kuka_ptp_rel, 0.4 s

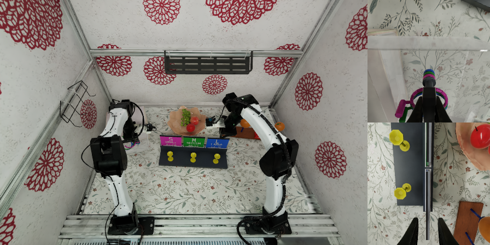R joints 19 121 123 -88 -15 -66, 381 -125 183, 2 25 -97, 100 -5 0, 25. L joints 6 119 105 -77 1 81, 395 346 118, 0 0 -100, -97 -25 0, 14. Camera -115 75 894, 63 -1 -78, 0 -100 0

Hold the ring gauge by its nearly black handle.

R: PTP_REL {A1 0.57, A2 -0.54, A3 0.51, A4 0.94, A5 0.25, A6 -0.32}
R: GRIP(25.5)
L: PTP_REL {A1 -0.83, A2 -4.40, A3 5.32, A4 -4.74, A5 -1.63, A6 -4.08}
L: GRIP(0.0)
